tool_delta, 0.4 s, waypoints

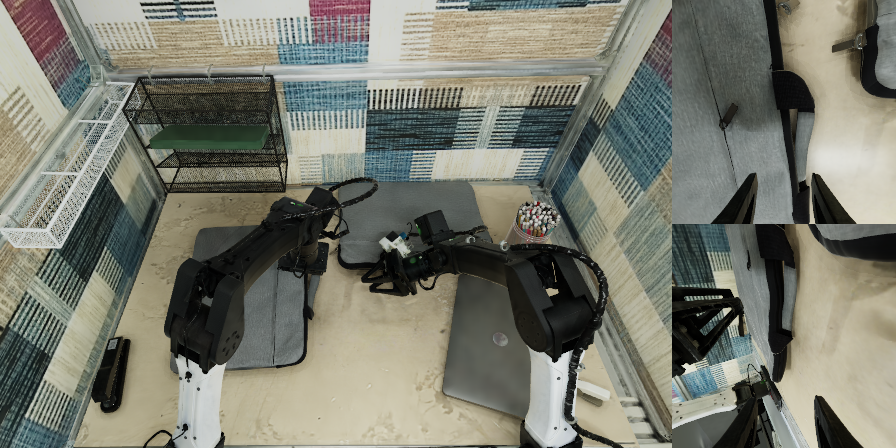R 59 790 485, -89 45 -7, 45 89 -3, 40. L -93 782 522, -9 97 22, 99 11 -9, 41. Camera 876, -2 77 64, 100 3 0

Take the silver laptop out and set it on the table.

R502471487505503496501 L522523515507501503493
